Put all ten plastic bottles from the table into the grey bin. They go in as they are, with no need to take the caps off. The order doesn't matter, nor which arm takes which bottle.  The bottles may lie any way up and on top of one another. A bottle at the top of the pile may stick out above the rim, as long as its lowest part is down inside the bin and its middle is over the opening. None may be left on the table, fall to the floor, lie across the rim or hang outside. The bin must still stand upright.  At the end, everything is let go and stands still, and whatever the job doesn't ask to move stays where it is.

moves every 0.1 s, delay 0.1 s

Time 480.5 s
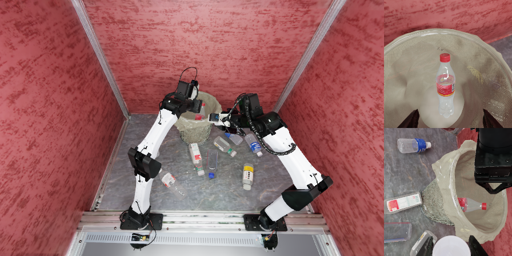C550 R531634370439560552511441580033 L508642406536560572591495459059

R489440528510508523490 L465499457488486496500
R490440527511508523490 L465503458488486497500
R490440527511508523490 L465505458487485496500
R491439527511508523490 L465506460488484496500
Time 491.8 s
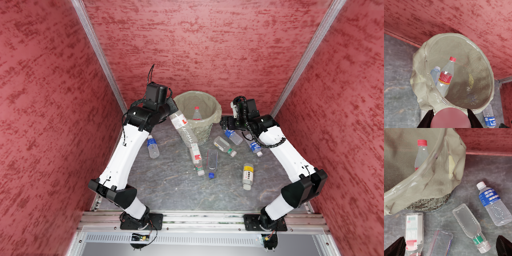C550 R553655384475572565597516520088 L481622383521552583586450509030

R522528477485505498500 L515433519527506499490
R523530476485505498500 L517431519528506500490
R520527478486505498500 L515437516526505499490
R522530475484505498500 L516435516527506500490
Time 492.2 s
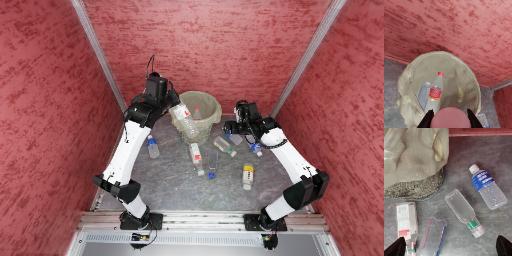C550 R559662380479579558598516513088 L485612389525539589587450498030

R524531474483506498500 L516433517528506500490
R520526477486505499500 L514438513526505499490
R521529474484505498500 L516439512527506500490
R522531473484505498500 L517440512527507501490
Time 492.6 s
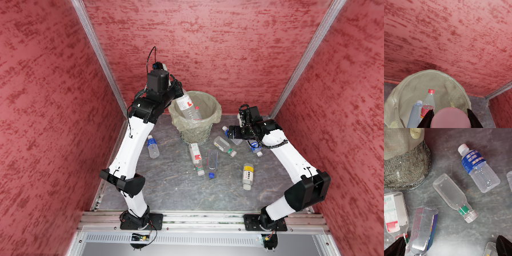C550 R564669375484585551599515506088 L489603395527527592588453488030

R527536470481507498500 L519437515530507502490
R529539467480508497500 L520439516531507503490
R528539467479508497500 L520446515530507505490
R527538465479507498500 L520447513530507506490
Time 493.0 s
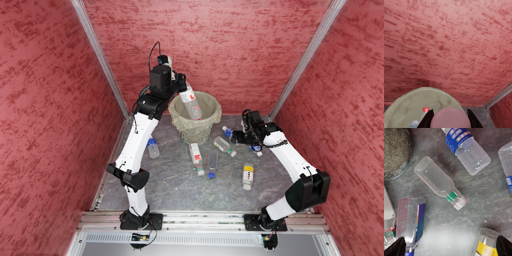C550 R571679370489591540599513497088 L493597402531515594589460477030

R527537466479507498500 L519451510529506507490
R526537465479507498500 L518454507528505507490
R522534467480507498500 L516456504526505506490
R520533468481506498500 L514459502524505506490
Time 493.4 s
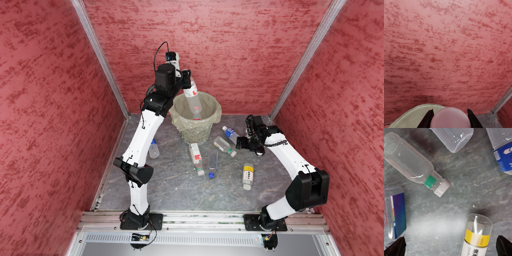C550 R579688364494596528599509488088 L498595409535506593591472468030

R518530470482505498500 L512462501522504505490
R517529471482505498500 L511464499521504505490
R514526473483504499500 L510463497520503504490
R513525474483504499500 L509464496520503503490
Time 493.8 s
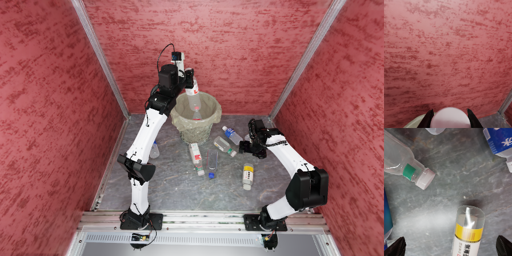C550 R584694360497598520598507482088 L502596412538502593591483463030

R512523475484504499500 L509467496518503502490
R511522475484503499500 L509469497518503502490
R510521475485503499500 L510473498516503502490
R510519475485503499500 L510476499515503503490
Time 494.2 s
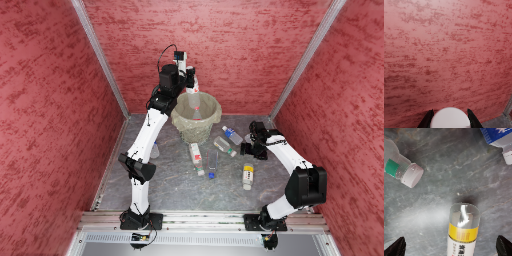C550 R586698358498599515598505479088 L503595413539498592591490461030

R508517476486502499500 L509476498514503502490
R508516477486502499500 L508476497514503501490
R508517476486502499500 L508473496515503501490
R508516476486502499500 L507472495514503500490
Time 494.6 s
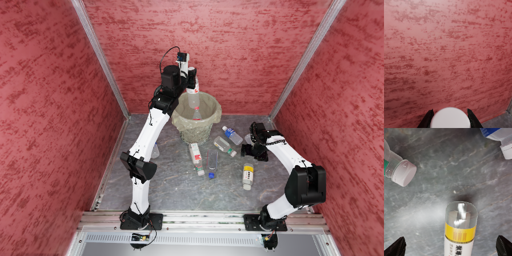C550 R588700357498599512597504477088 L505597415541498591591494459030

R508516476486502499500 L506472495514502500490
R508515477486502499500 L507473495514502500490
R507514477487502499500 L506472495514502499490
R506513478487502499500 L506473495513502499490
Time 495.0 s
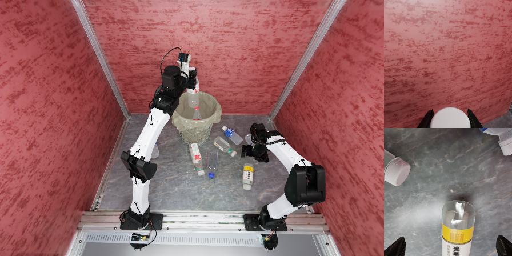C550 R589701356499599510597504476088 L506597415542497591591498458030

R505512478488501499500 L505474494512502498490
R505511479488501499500 L504473494512502498490
R505510479488501499500 L504473494512502498490
R505510479488501499500 L504472493512502497490
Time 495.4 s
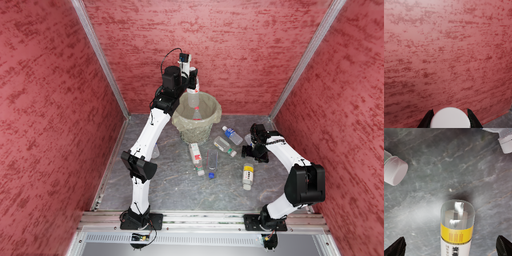C550 R589702355499600509597503476088 L506597416542497591591499458030

R504509481490501499500 L503474494511502497490
R503506485492500499500 L502478495509501497490
R502502491495500500500 L500483496506500498490
R501500496 L499489497504500499490
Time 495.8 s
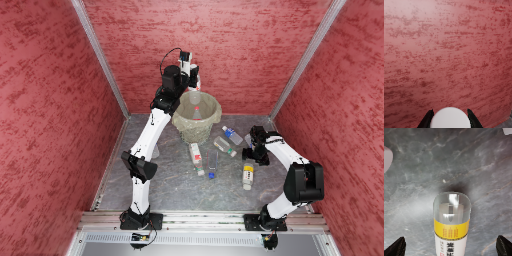C550 R590704351500600501597501475088 L507593415543490590590501456030

L499492498
R499498501 L499495499
R499498502 L498496499
R499498503
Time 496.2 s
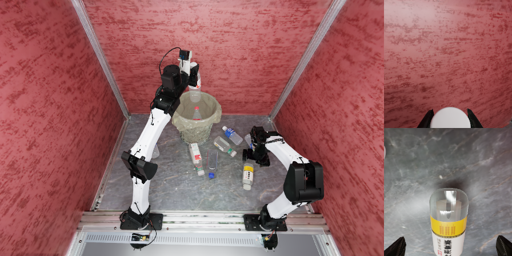C550 R591705350500600498597500474088 L507590414543487589590502456030

R499498503
R499498503
R499499503 L500502501
R499499503 L500503501
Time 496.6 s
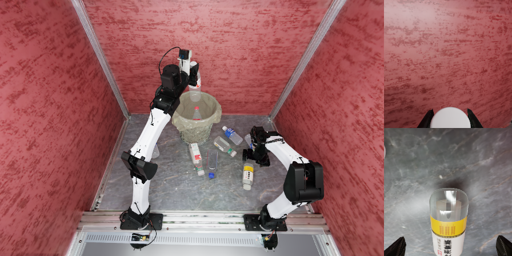C550 R591705350500600498597500474088 L507589414543486589590502456030

R499499503 L500504501
R499499503 L500504501
R499499502 L500504501
L500504501
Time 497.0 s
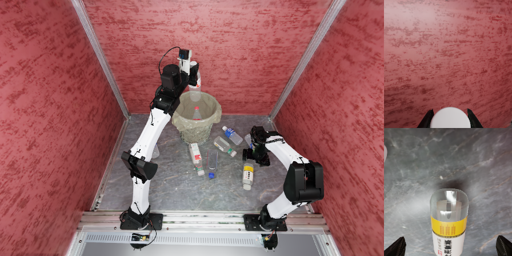C550 R590704350500600499597500474088 L507589414543486589590502456030

L500504501
L500504501
L500503501
L500503501
L500502500
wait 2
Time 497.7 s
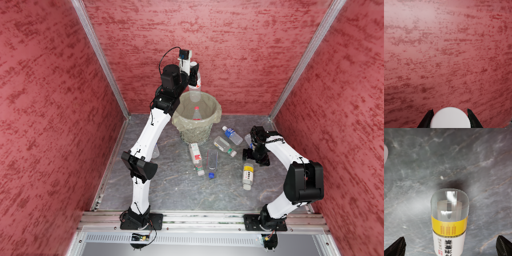C550 R590704350500600499597500474088 L507590414543487589590502456030

hold
hold
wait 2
R500506500 L501507502499500500490
R500513500500501500500 L503515505497500501490
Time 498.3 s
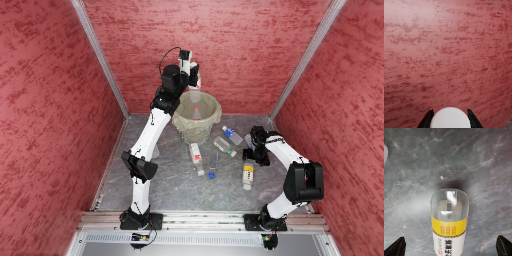C550 R590704351500600499597500474088 L507591415544488589590502456030

R499523500500502500500 L504525508495500502509
R499533499499504500500 L503524507496500501500
R499538498499504500500 L503527507496500501500
R500538500500504500500 L503525506497500501500
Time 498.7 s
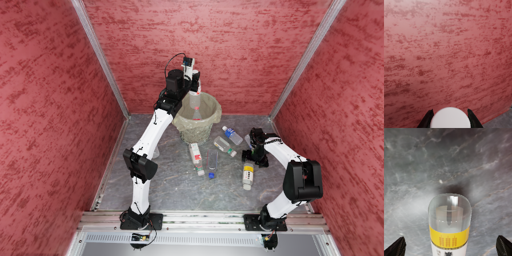C550 R590710350500600498596500473088 L509605419544499590590501456030

R500533502502503500500 L502518504500500500500
R500529503 L501512503501500499500
R500522503 L501513503501500499500
R499517502 L501511503502500499500
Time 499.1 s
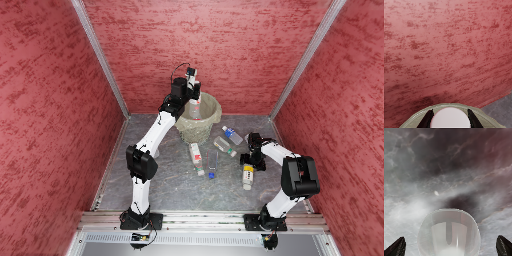C550 R591719350500600498596500472088 L511621423544511589590501456030

R499512500 L502514504502500499500
R500510498 L503516505501500499500
R500509496499501500477 L503515505502500499500
R500509494498501500477 L503513506502500499500
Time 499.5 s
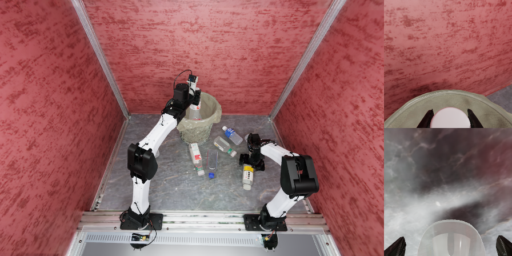C550 R591721352499600501596501471088 L512632424544516589590501456030

R500508494498501500465 L503511506
R500508493498501499477 L502507506502499499500
R500507493498501499460 L502502505
R500506493498501499460 L501500505
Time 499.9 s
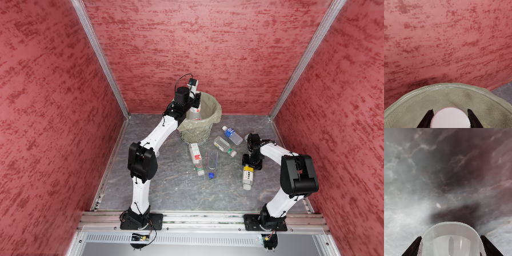C550 R590722352499600501596501471054 L512638425543518588590501456030

R500497493498501499460 L501499505503499499518
R501487493498501499460 L501499504502500499518
R497473496500500500490 L501499504502500499523
R494459501502499500490 L501500504502499499513
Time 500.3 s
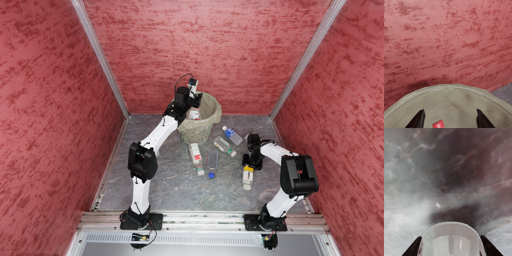C550 R590722351499600500596500471053 L512637425544517588590501456050

R494461505504499501490 L501500504501499499507
R490457509508498501490 L498497498
R488458507508498502490 L496493492
R485454509509497502490 L494488487
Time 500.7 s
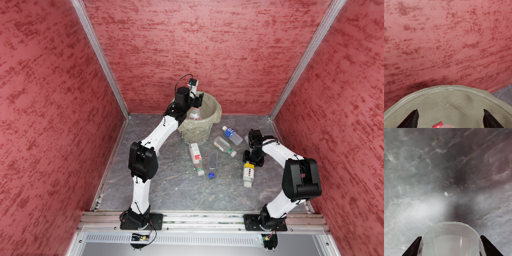C550 R589712353499600503596502472053 L513638426544516589590501456060

R482449514512497503490 L491480481
R481449516514497503490 L488467474503500499500
R481451514513496503490 L485456469504500498500
R481451515514496504490 L484452465504500498500
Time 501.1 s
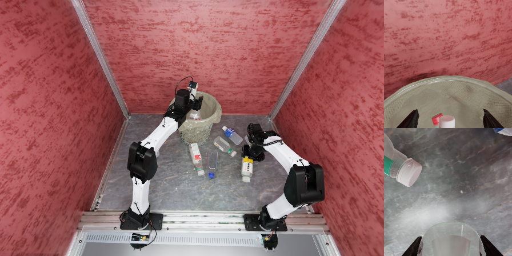C550 R584700358497599514597506477054 L512641424543519588590501456060

R480450516515496504490 L484455464503500498500
R480450516515497504490 L484465465
R479449517516496504490 L487478464497498499500
R479448517517496505490 L489488463495497499500
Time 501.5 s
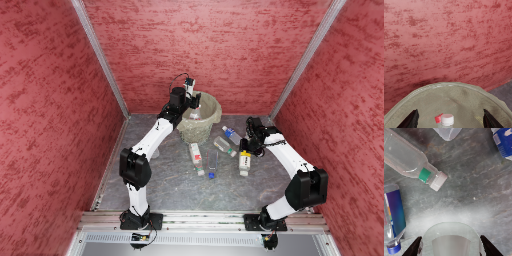C550 R578689363493597525598511482054 L508630416544515589590501456060

R479448517517496505490 L491493461494496499500
R479447517518496505490 L491496461493495499508
R478445518519496505490 L490497462493493499508
R478445518519496505490 L489498464493492499500
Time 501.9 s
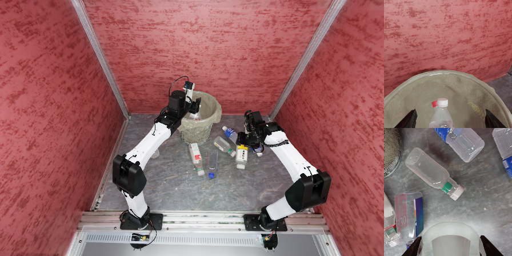C550 R572678368489592537598516489054 L508631407542521588591499458065

R478443520520496506490 L489502465493492499508
R477442521520496506490 L489505466492492499508
R478443522520497506490 L488506467492492499500
R476443523521496506490 L489507467492491499508
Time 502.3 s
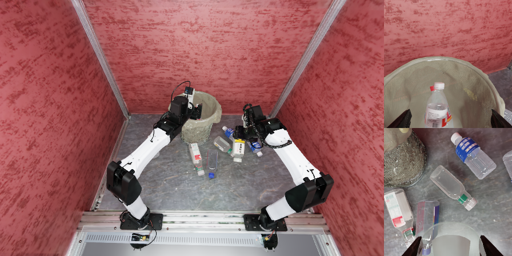C550 R565665372483586548598521496054 L508634398537527589593496462074

R476445525521496506490 L488508467492491498508
R477448526521497505490 L488509468493491498500
R477446527521497505490 L487511469493491499508
R476443527522497505490 L488512470493491499508
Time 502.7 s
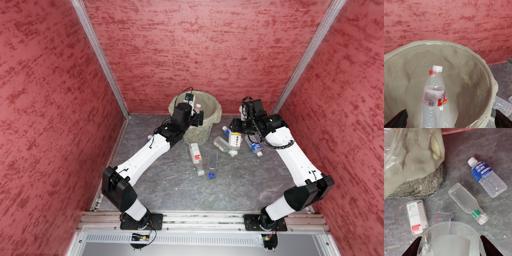C550 R559654377477578558597525504054 L508639390533533588594492468083

R477441526523497506490 L488511471492491499505
R477440525524497506490 L488513471492491499500
R477440525524496506490 L487514472492490499500
R476439526524496505490 L487516472493490500500
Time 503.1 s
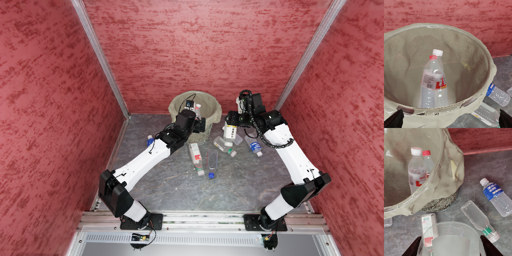C550 R552643382472569567595528511054 L508645382528539587596489474089

R476437526525496505490 L488518474493490500500
R475436525525496506490 L488519475493490500500
R476436523526496506490 L487518477492490500500
R476435523527496506490 L487520478492490500500
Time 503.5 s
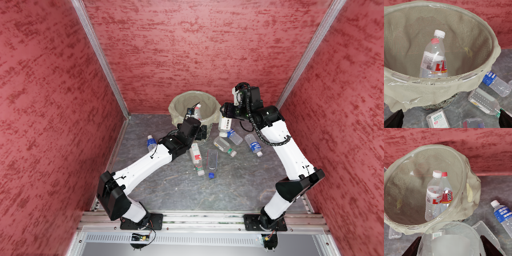C550 R544632389466557574594529520054 L509652376523546586597487480089

R475434522527496506490 L487521479492490500500
R476435521526497507490 L487522480493490500500
R475434520527497507490 L489526481492490500500
R474434520528496507490 L490529482491489501500
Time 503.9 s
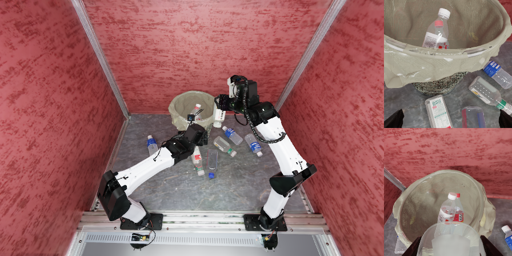C550 R537622395460544581591528529054 L509660371519552583598485487089

R480441515525497506490 L489524486493491501500
R480443515525497506490 L490531487491490502500
R478443514526497506490 L491540488489490504500
R473443517528496506490 L494548488488489504500
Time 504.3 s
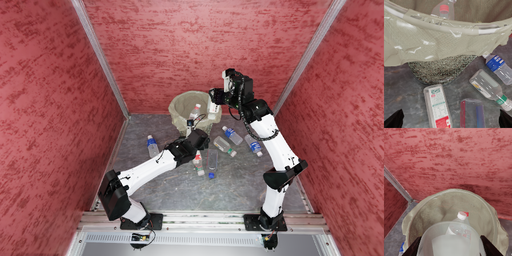C550 R530615400456532584589525537054 L510667368515557581598481495089

R470446517529495506490 L494552488487489505500
R471454516527496504490 L493550490487489505500
R473459513526496504490 L493545491488489504500
R477461509524496503490 L492540493489490504500
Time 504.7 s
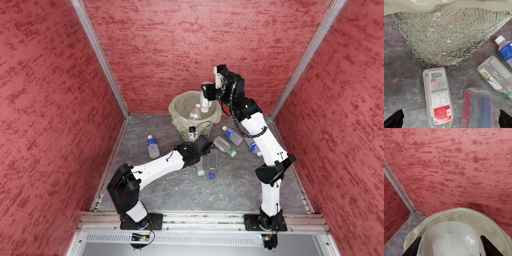C550 R520612407451520585587518545054 L512681366509566575598481505089

R480463505522496503490 L492536493489492504500
R484466503520497503490 L492531494490493504500
R485468502519497504490 L493527494491494504500
R487469500517497504490 L493522495491495503500
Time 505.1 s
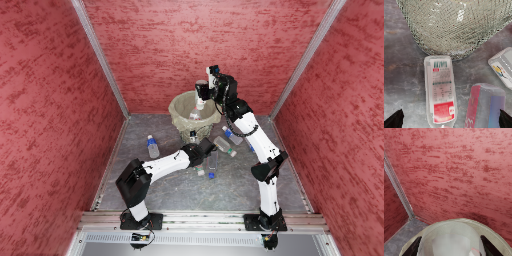C550 R514613411449513585586511550054 L513692366504572569598483513089

R488473501516497504490 L493518496492496503500
R488477501514498503490 L494514496493496503500
R488480501513498503490 L494511497494497503500
R489481500512498503490 L494510498494497503500
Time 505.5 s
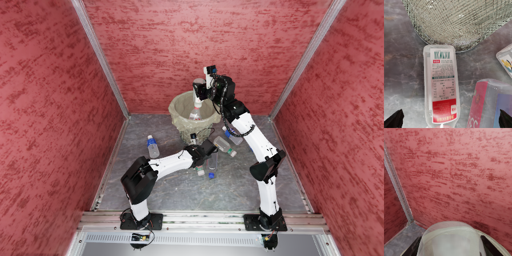C550 R511612413447508585585507552054 L513698366502576565597483516089

R490480500512498503490 L493509499494497504500
R493478499511498503490 L492507499495497504500
R493478499511499504490 L491506499495497504500
R493477498511498504490 L490507498494497504500
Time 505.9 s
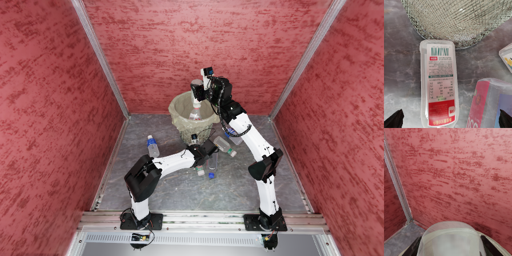C550 R508614414446507584584504554054 L515701366502577563597483517089

R494475497511499504490 L490505498495497504500
R493477497511499504490 L490506498495497504500
R493479498510499504490 L490507498495497504500
R494478498510499504490 L490505498495497504500
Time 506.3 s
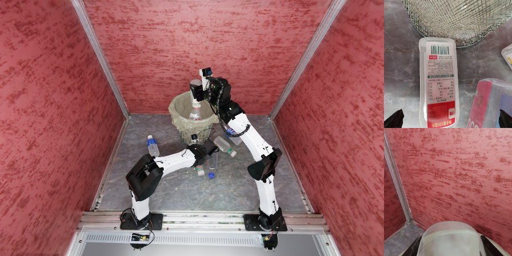C550 R507615414445506584584502555054 L515703367502579562597483519089

R496478498509499504490 L490503498496498504500
R497476497509499505490 L490500497496498504500
R498474496509499505490 L490500497497498504500
R499472495510499505490 L490499497497498505500
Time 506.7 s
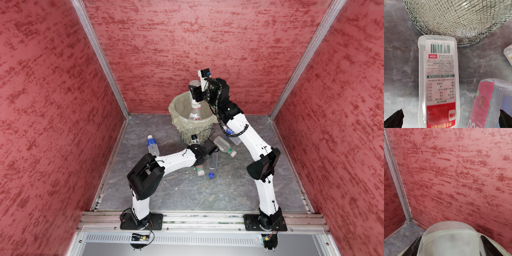C550 R506616415445506583584502555054 L515704367501579561597483519089

R499472496510499505490 L489500497497498505500
R499474496509499505490 L490500497497498504500
R499479496507500504490 L490502497497498504500
R500484496505500503490 L493502497498499503500
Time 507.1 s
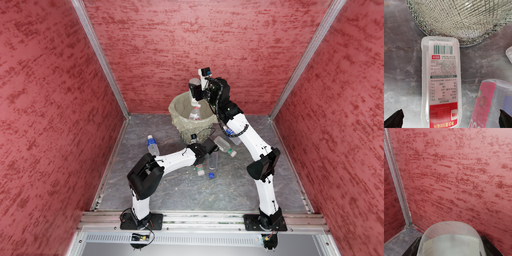C550 R506613415445501583583501555054 L514703367499580559597485521089

R501488497503500502490 L497501498
R502492498
R503495499
R503495499
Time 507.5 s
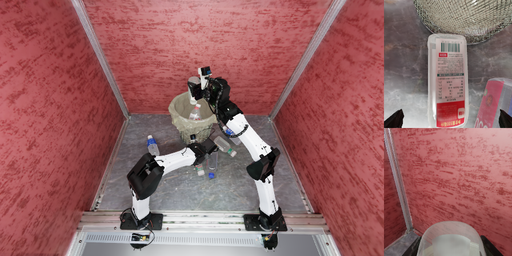C550 R505611414444497583583500556054 L512704366498581558597488522089

R503495499
R503496499
R502497499
R502498499
